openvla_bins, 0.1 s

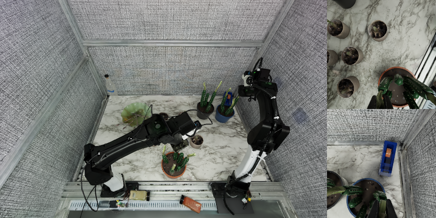R 504 -111 879, 7 -4 100, 100 -1 -7, 9. L 82 146 635, 37 32 87, 44 77 -46, 11. Camera 876, 1 -64 -77

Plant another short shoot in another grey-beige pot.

128 126 122 130 128 127 17 126 126 124 128 128 128 18
